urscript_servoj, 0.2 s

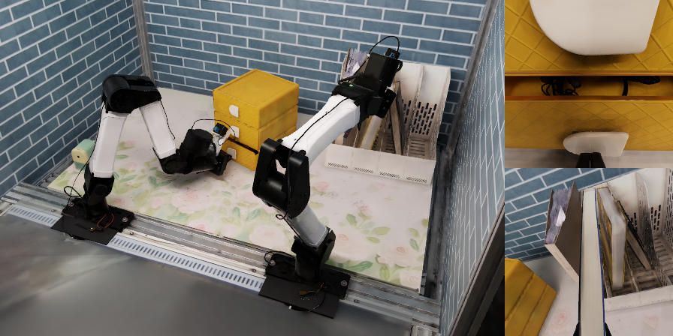R joints -21 58 69 -35 -27 8, 323 -348 352, 92 13 -37, 1 -95 -31, 8. L joints -44 112 32 54 -24 -10, 352 62 30, 87 -27 -40, -31 -95 -2, 0. Camera -777 -466 919, 75 29 -60, 36 -93 0
servoj([-0.3676, 1.0191, 1.2053, -0.6078, -0.4793, 0.1318]) # right
rq_move(231) # right
servoj([-0.7722, 1.9484, 0.5529, 0.9414, -0.4220, -0.1770]) # left
rq_move(255) # left

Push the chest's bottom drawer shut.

servoj([-0.1985, 0.9416, 1.1562, -0.6298, -0.3610, 0.4019]) # right
rq_move(255) # right
servoj([-0.7486, 1.9760, 0.6078, 0.9827, -0.3939, -0.1539]) # left
rq_move(253) # left
